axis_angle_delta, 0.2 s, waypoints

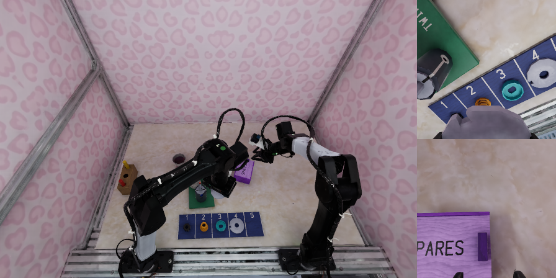R 426 -163 107, 24 65 -72, 94 -33 1, 37. L 210 25 184, 0 0 -100, -52 -85 0, 61. Camera -115 61 884, 64 0 -77, -1 -100 -1

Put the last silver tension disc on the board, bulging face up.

right position: 0.1 0.1 -0.1; rotation: 0.91 0.41 0.09 1.5; gripper: 3.6
left position: -1.4 -3.1 -3.1; rotation: 0.09 0.00 -1.00 1.3; gripper: 5.6
